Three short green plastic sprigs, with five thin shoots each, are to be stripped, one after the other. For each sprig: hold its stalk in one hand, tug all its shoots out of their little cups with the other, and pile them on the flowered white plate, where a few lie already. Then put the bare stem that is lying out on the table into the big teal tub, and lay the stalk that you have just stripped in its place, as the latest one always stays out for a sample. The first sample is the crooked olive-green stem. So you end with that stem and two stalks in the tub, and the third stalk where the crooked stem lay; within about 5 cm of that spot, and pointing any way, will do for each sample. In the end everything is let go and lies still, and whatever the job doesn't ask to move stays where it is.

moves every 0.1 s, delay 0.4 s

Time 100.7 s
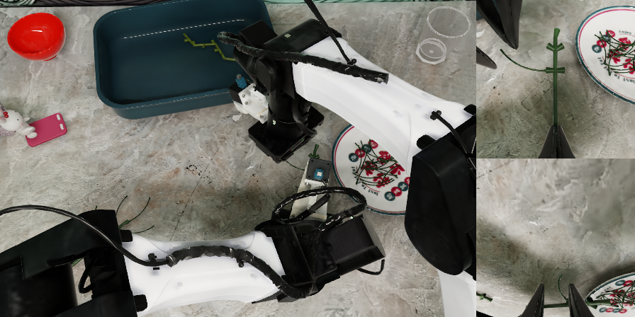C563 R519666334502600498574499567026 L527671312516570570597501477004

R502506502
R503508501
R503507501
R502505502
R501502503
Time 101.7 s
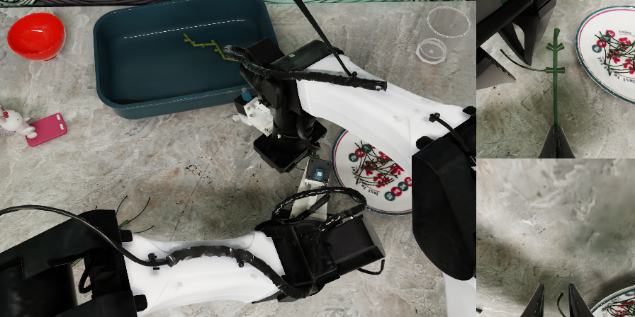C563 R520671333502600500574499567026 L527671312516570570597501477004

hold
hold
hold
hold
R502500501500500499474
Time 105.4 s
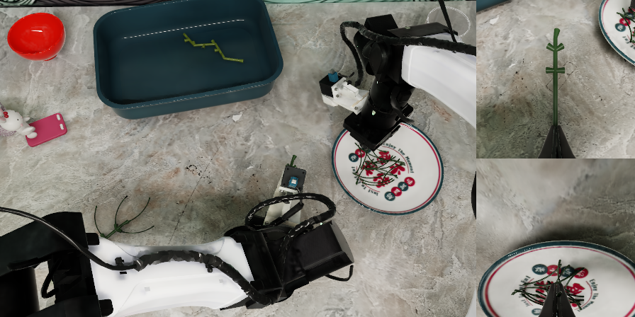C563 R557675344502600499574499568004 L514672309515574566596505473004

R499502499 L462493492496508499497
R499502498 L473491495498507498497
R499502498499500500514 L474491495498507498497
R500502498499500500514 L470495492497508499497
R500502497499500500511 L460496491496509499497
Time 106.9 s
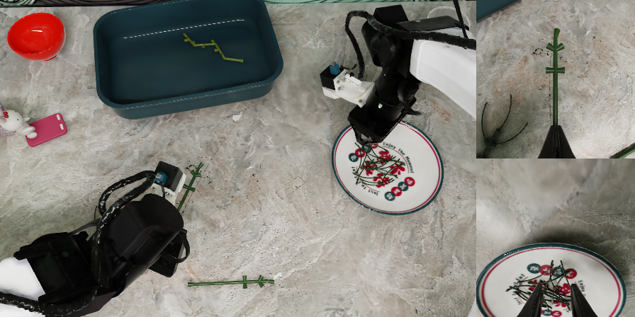C563 R556669347496600505567499574030 L470665304525580554591501458004

R464500460501486513500 L480508484494512502497
R462500465504486514500 L488508487495510501497
R461500469506486515500 L497506489497508500497
R461500470506486515500 L503505491498507500497
R470499482504490512500 L503505494499505499497
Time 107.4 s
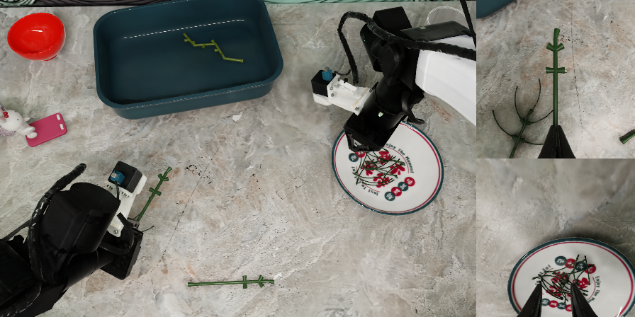C563 R549666336487599504558505581030 L457664302525583550589501454004

R469499482504490512500 L502503496500504499497
R468501478504489513500 L503503496500503498497
R464503467504487514500 L503501498500503498497
R470499476503490512500 L502500500
R469498479504490512500 L502499501
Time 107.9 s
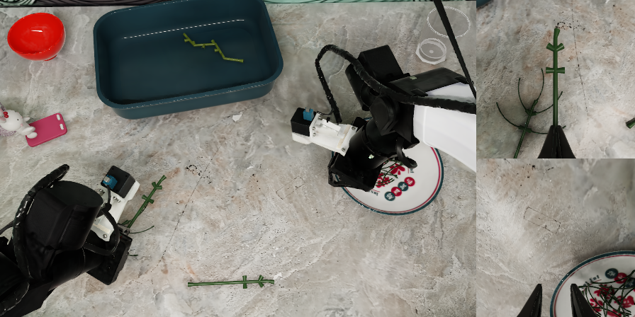C563 R538666325475596507545506589030 L455665300526585546587500450004

R468499478505490513500 L501499502
R464501467504487514500 L500498502
R471499476502490512500 L500498502
R470497479503491513500 L500499502
R468498477503491514500
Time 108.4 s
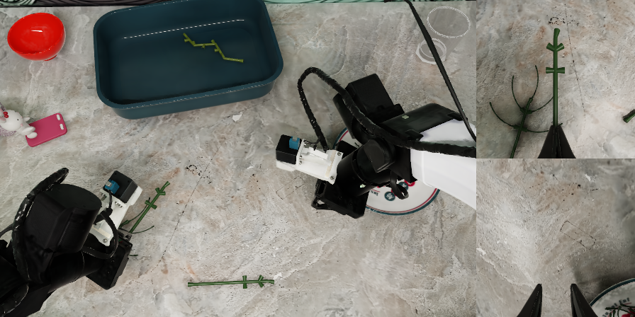C563 R529667314464593507532506594030 L456666299529585545585499447004

R464501467503488514500
R470498475502491512500
R470497480502492513500
R471497481502493513500
R471498477501492512500
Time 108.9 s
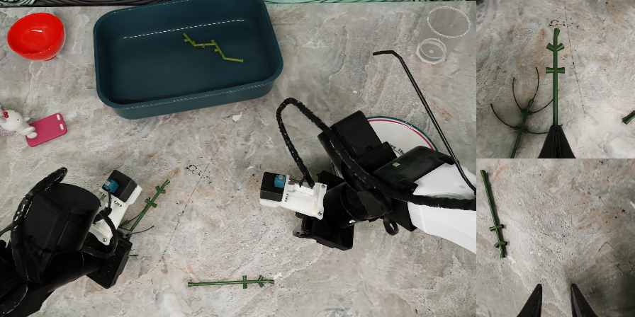C563 R520668301453588505517504598030 L456665299529584546585499447004

R472497478501492511500
R476495485501495510500
R479495488500496509500
R482496489500497509500
R483496490499497508500
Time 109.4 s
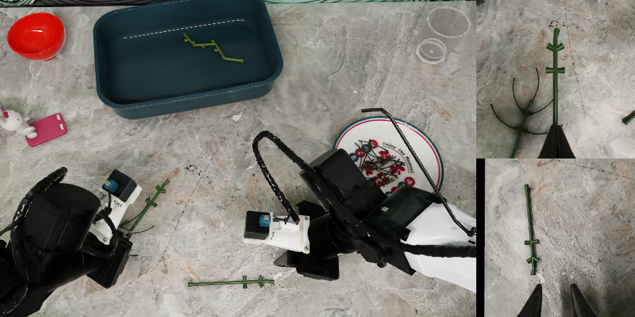C563 R512669292445584502505501600030 L456665299529584546585499447004

R485497490499497507500
R484496491499496507500
R485496490499496507500
R486497490499497507500
R488497492499498506500
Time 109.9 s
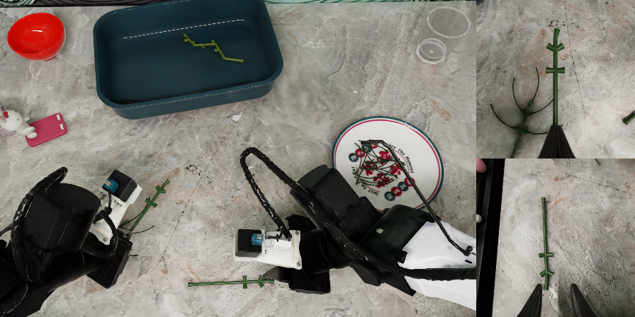C563 R508669288441580501501499600030 L456666299529584546585499447004

R489496494499498505500
R490495497498499505500
R491496497498499504500
R491496497498499504500
R491496497498499504500
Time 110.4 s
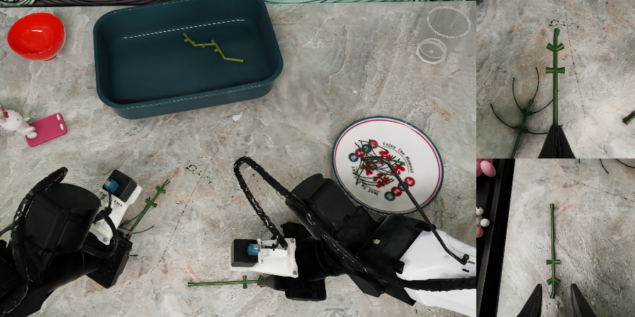C563 R506669286439579501499498600030 L456666299529584546585499447004

R492496498499499504500
R494498499499499503500
R497499499
hold
R500502499
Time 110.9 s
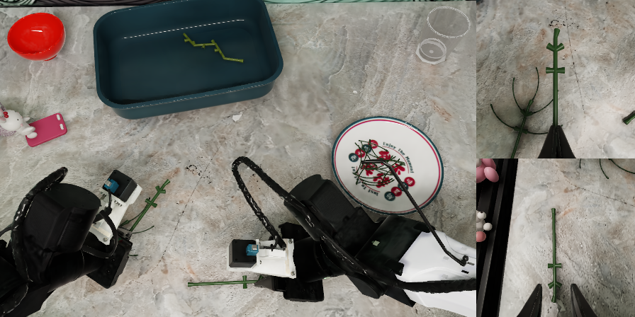C563 R505668285437577500498499600030 L456666299529584546585499447004

R501503500
R501503500
R501503500
hold
hold
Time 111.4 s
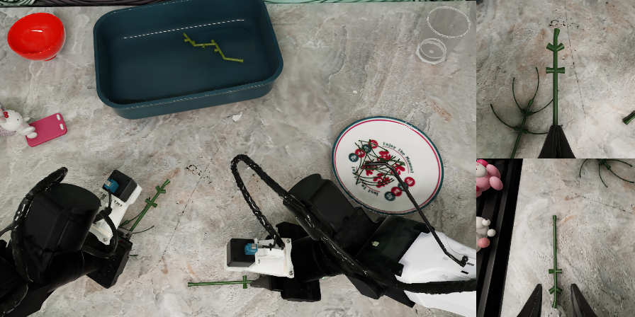C563 R504667285435576499498499600030 L456666299529584546585499447004

hold
R490511498500500502500
R479521497500500505500
R475525496499500506500
R471520500501501506500
R465511505503502507500
R471505507504502507500
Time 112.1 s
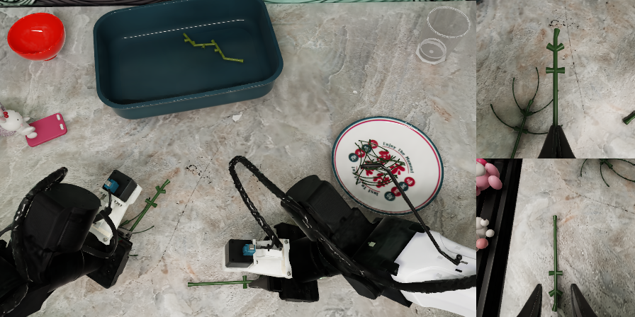C563 R502671284435576497496500600030 L456666299529584546585499447004

R481503510504503505500
R491504511503504503500
R495506509502504501500
R498506507502503499487
R501506505501503498487
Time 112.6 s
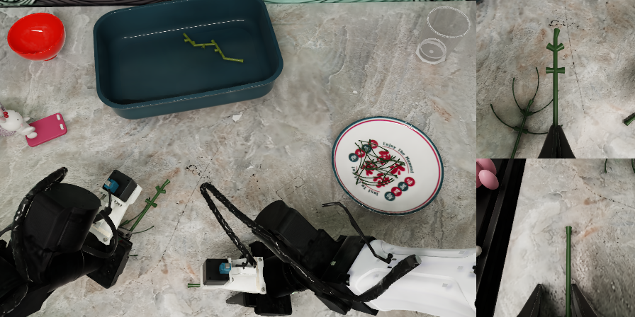C563 R493679282431572495494502600030 L456666299529584546585499447004

R503506504501503497493
R504506504501503497500
R504506504501503497500
R504506504501503497500
R504506504501503497482
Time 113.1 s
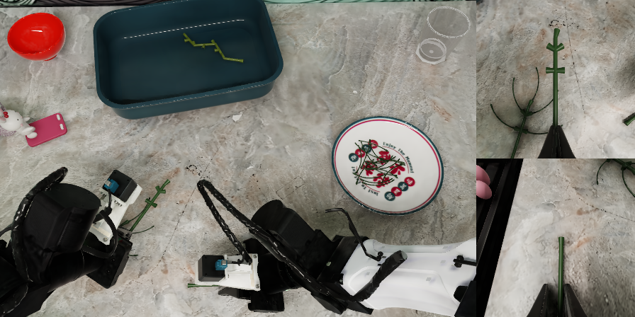C563 R491679283429570496495500600018 L456666299529584546585499447004

R504506503501502497482
R504506501500502497495
R504506501500501497500
R504506501500501497500
R504506500499501497500
R503486502499501497497
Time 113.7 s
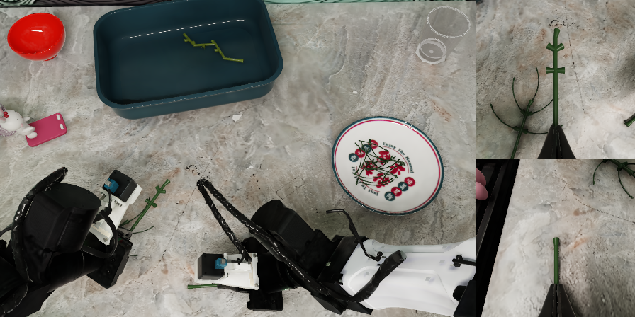C563 R491679284428570498496499600004 L456666299529584546585499447004

R502466503499501497497
R503455518500505497497
R500447532500508501497
R498454543501510503497
R499465545501512504497
R499472539500511504497
R497475532500509505497
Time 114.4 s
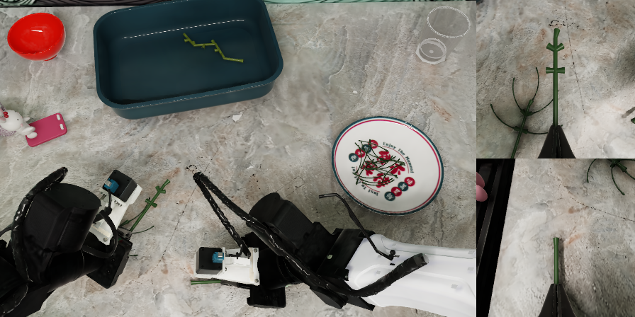C563 R492673288433574501502500600004 L456666299529584546585499447004

R494476530501508505497
R493476527501506506497
R492476525502505506497
R492476522502505506497
R491476519502504507497
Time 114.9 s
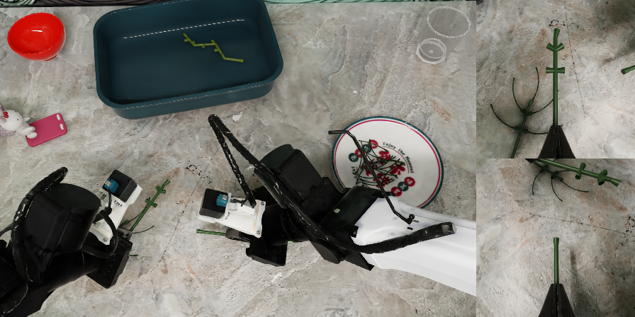C563 R495667303436576512519500598004 L456666299529584546585499447004

R491476517502503507497
R491476517502502507497
R491476516503502507497
R490476516503502507497
R490477514503501507497
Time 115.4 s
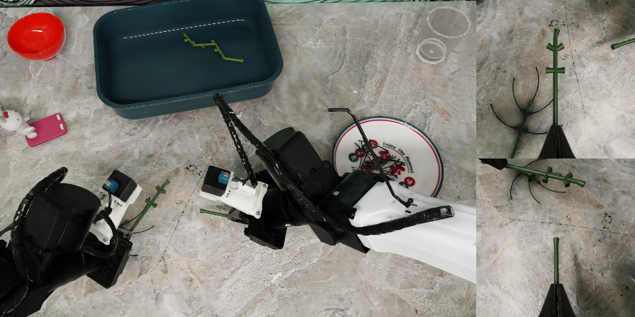C563 R496666310438576517527500596004 L456666299529584546585499447004

R490477513503501507497
R490477510503500507497
R490478508503499507497
R490477508503499507497
R490477508503499507497
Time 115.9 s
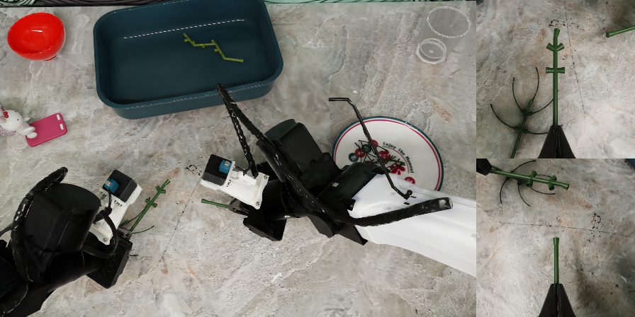C563 R496666313439577519530500595004 L456666299529584546585499447004

R489477508503499508497
R490479506503498507497
R492484502502498506497
R494487501502498505497
R496490501502499504497
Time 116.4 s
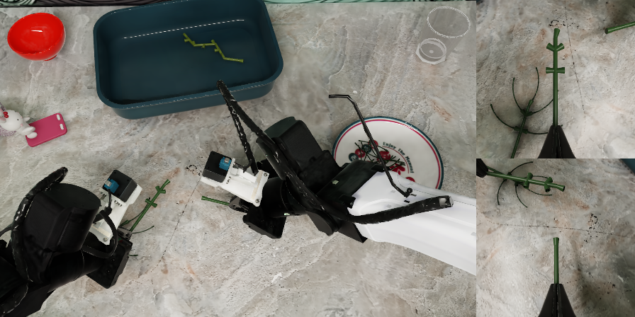C563 R496664314438576521531499595004 L456666299529584546585499447004

R497491501502499503497
R498493501
R499496501
hold
hold
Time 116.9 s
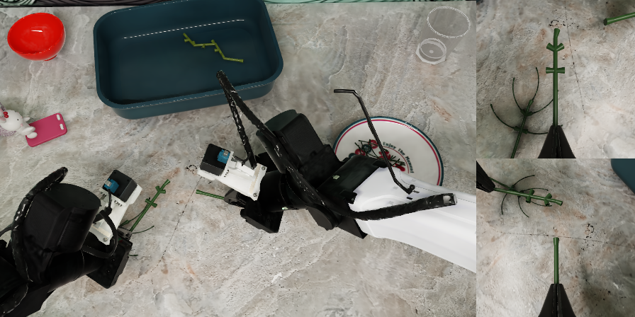C563 R494661315434573520529500596004 L456666299529584546585499447004

hold
R499498516501505501497
R499496531502509502497
R499497532501510501497
R499503537501512500497
R500509538499513499497
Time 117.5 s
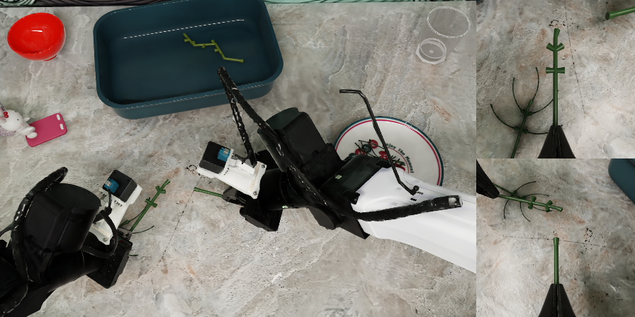C563 R493660315434572521530499596004 L456666299529584546585499447004

R500509544500515499497
R501509535500513499497
R501508535500513499497
R501507538500514500497
R500507547501516500497
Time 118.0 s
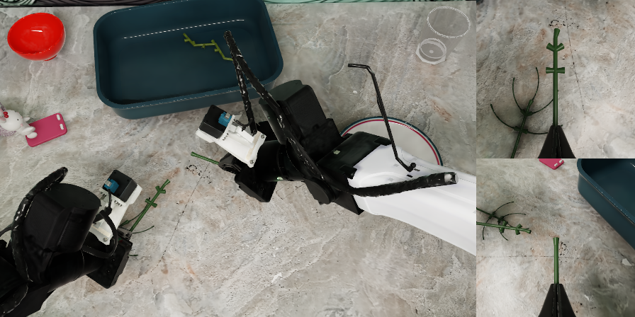C563 R492655330433567532542498591004 L456666299529584546585499447004

R502509538501514499497
R502511537500514499497
R501511540500515500497
R501511548501516500497
R503513538501514500497
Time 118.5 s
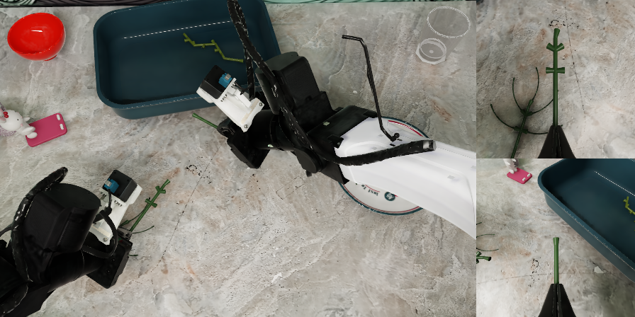C563 R492652346437564544556497583004 L456666299529584546585499447004

R503513538501514500497
R502512540501515500497
R500511549501517501497
R502512539501514500497
R504514538500515500497
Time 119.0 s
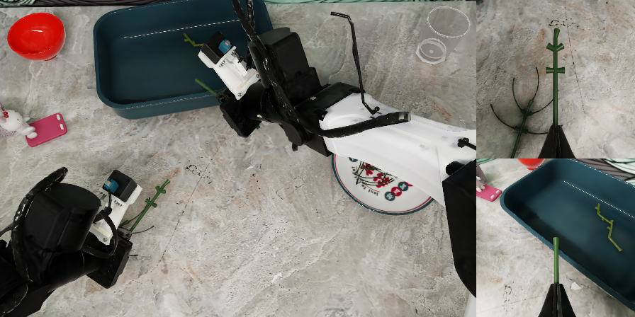C563 R492652359442562553566497575004 L456666299529584546585499447004

R504514539500516500497
R502514547501517500497
R505517536499514499497
R507520535498515499497
R507522537497516499497
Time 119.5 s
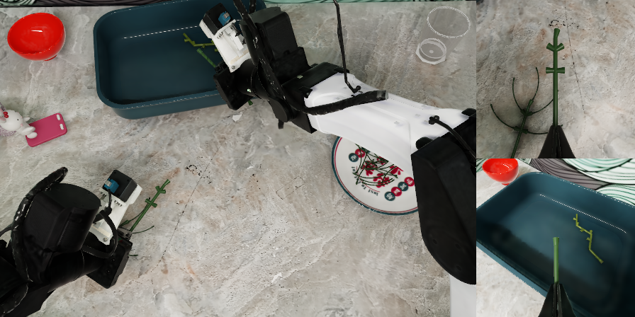C563 R490650375449557564577497564004 L456666299529584546585499447004

R505521543498517499497
R506524544498518499497 L507500496500507500497
R508527544497519499497 L513501491501514500497
R509528533497516498497 L514501491501515500497
R510539526495513497497 L518502488501519500497
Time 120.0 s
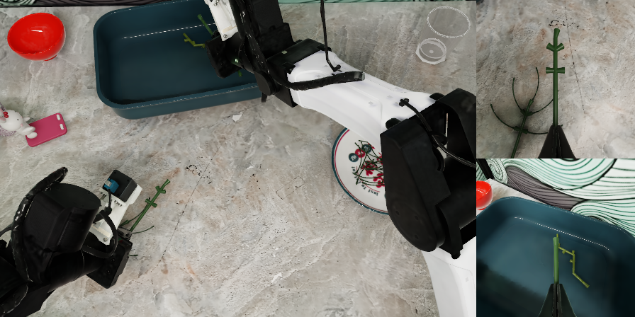C563 R489648392456552573585499552004 L456666299529584546585499447004

R510551520492511495497 L522502486501523500497
R508562514491508495497 L526502483501527500497
R509571507489507493497 L527502482501529500497
R510571499488505493497 L528501482501530499497
R508562499490504494497 L529500483502531499497
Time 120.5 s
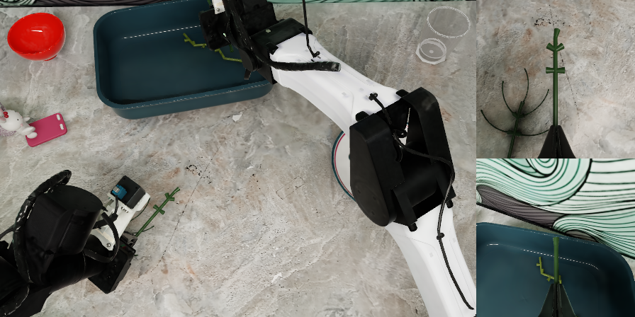C563 R489650406466550580592500539004 L459666296535584541576499435004

R507549499493504495497 L530498483502531498497
R506540500495504496497 L531496484503531497497
R506532500496503496497 L532493486503531496497
R506529500497503496497 L533491487504531495497
R506527499497503497527 L534492487504531495497
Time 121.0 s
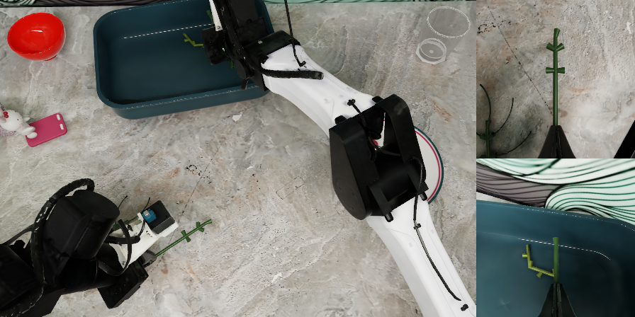C563 R490668407470559575593500537004 L467670289545586524551498414004

R506527499497503497527 L533494486504531495497
R508512496497503497515 L530499488503524495497
R509498493497503496500 L527504491503517495497
R510484490497503496500 L525507493503512495497
R514470486497503497500 L521511496502508495497
